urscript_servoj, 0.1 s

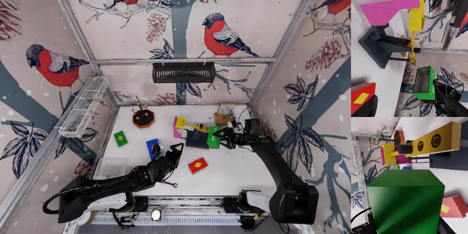R joints -2 71 54 -38 -55 37, 290 -176 221, 36 81 -47, -14 -45 -88, 61. L joints -64 62 27 18 -27 -97, 221 27 205, 79 -56 -26, 19 -18 97, 85. Camera -121 34 899, 64 2 -77, 1 -100 -2
servoj([-0.0339, 1.2390, 0.9422, -0.6640, -0.9531, 0.6536]) # right
rq_move(84) # right
servoj([-1.1123, 1.0884, 0.4758, 0.3095, -0.4669, -1.6854]) # left
rq_move(15) # left

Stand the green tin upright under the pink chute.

servoj([0.1107, 1.1409, 0.7737, -0.1837, -0.9553, 1.0813]) # right
rq_move(114) # right
servoj([-1.2050, 1.1914, 0.4153, 0.6639, -0.5683, -1.7489]) # left
rq_move(16) # left
